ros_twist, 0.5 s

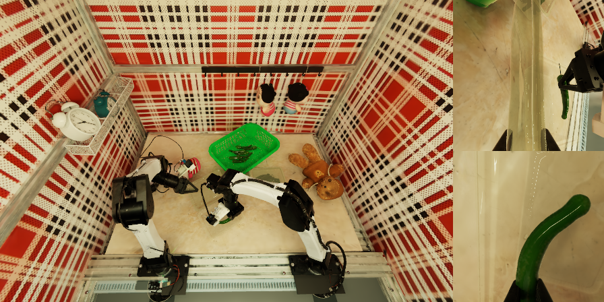R 182 30 59, -23 -5 -97, 76 61 -21, 14. L 286 199 119, -8 -85 -53, -63 -37 68, 26. Camera -118 59 880, 64 -1 -77, -1 -100 1

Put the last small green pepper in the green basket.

right_twist: {linear: {x: 0.004, y: 0.015, z: 0.078}, angular: {x: 0.27, y: -0.11, z: -0.16}}
right_gripper: {position: 0.013}
left_twist: {linear: {x: 0.000, y: 0.000, z: 0.000}, angular: {x: 0.00, y: 0.00, z: 0.00}}
left_gripper: {position: 0.026}
